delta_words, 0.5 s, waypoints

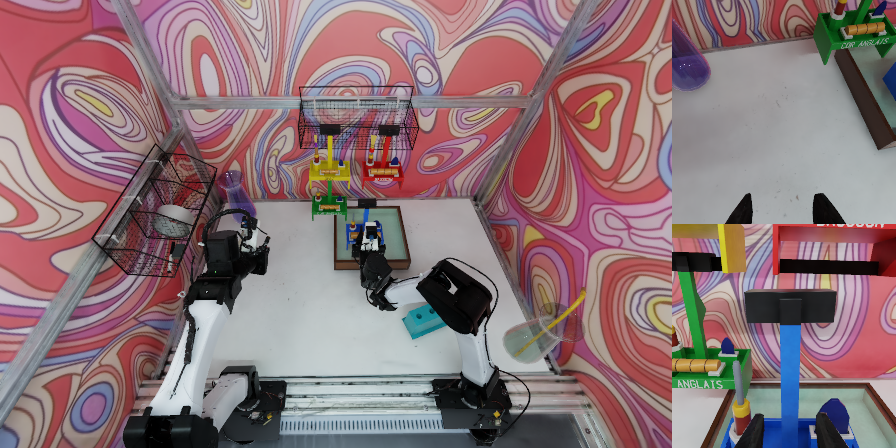R 94 705 564, 1 -10 100, 100 1 -1, 30. L -222 649 447, 14 57 81, 98 0 -17, 32. Camera 885, -1 77 64, 100 1 0

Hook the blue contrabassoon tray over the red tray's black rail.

R right 1 down 10 away 13 tipaway 4 close 1 L right 0 open 1
